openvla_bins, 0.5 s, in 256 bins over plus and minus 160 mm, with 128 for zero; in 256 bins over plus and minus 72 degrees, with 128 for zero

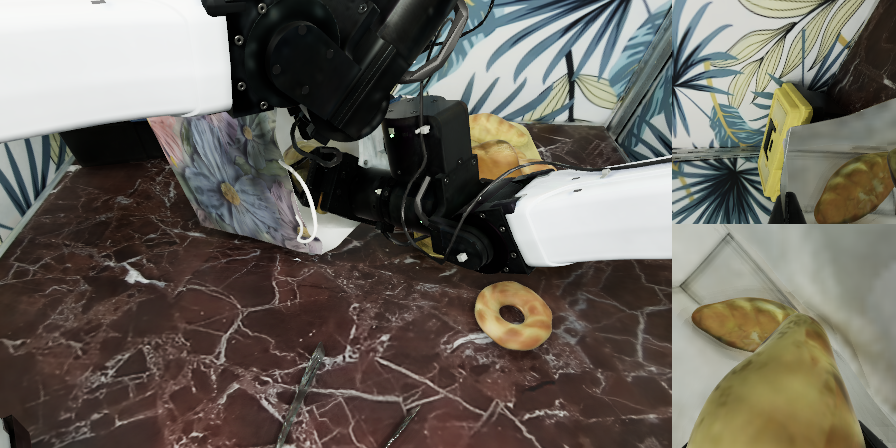R -27 -53 509, -69 -20 70, 68 16 72, 70. L -36 -169 427, -24 -46 86, 30 80 51, 2. Camera 511, 1 -67 -74

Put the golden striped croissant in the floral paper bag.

128 130 128 127 128 127 230 127 128 128 128 128 128 0
